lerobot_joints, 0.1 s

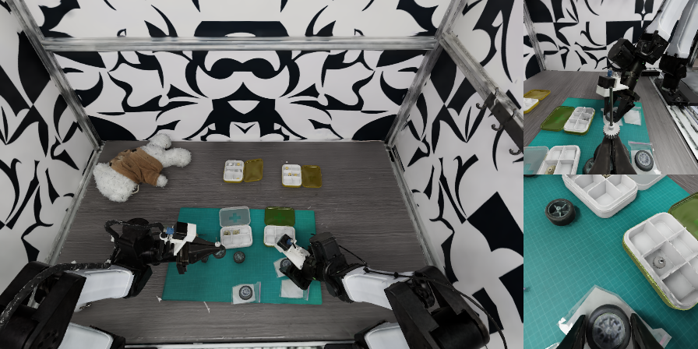R joints 25 80 18 12 -20 -21, 241 -129 22, 41 56 -72, 81 -59 0, 38. L joints -17 85 20 59 66 7, 229 66 168, 8 -99 -7, -100 -8 0, 1. Camera -109 -33 892, 62 -3 -79, -2 -100 2
{"right_j1.pos": 24.8, "right_j2.pos": 80.0, "right_j3.pos": 18.2, "right_j4.pos": 12.4, "right_j5.pos": -20.4, "right_j6.pos": -21.2, "right_grip.pos": 42, "left_j1.pos": -16.6, "left_j2.pos": 84.5, "left_j3.pos": 19.7, "left_j4.pos": 58.5, "left_j5.pos": 66.0, "left_j6.pos": 7.3, "left_grip.pos": 1}

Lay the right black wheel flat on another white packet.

{"right_j1.pos": 24.7, "right_j2.pos": 78.7, "right_j3.pos": 18.5, "right_j4.pos": 10.8, "right_j5.pos": -20.5, "right_j6.pos": -21.3, "right_grip.pos": 55, "left_j1.pos": -16.6, "left_j2.pos": 84.5, "left_j3.pos": 19.7, "left_j4.pos": 58.5, "left_j5.pos": 66.0, "left_j6.pos": 7.3, "left_grip.pos": 0}
